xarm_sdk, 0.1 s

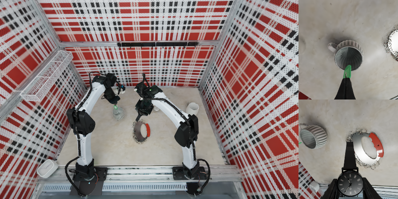R 319 -10 201, 11 31 -94, -38 -87 -33, 40. L 423 184 175, 12 -9 -99, -67 -74 -2, 1. Camera -127 -66 875, 64 0 -77, 0 -100 -1
right.set_servo_cartesian([318.7, -9.8, 201.1, -160.9, 1.1, -23.1])
right.set_gripper_position(371)
left.set_servo_cartesian([423.1, 184.3, 174.9, -179.0, -8.7, -42.1])
left.set_gripper_position(8)

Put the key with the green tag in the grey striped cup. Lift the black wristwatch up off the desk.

right.set_servo_cartesian([313.0, -8.4, 230.2, -156.5, -0.7, -23.7])
right.set_gripper_position(305)
left.set_servo_cartesian([426.6, 185.2, 160.0, -180.6, -6.9, -40.5])
left.set_gripper_position(0)
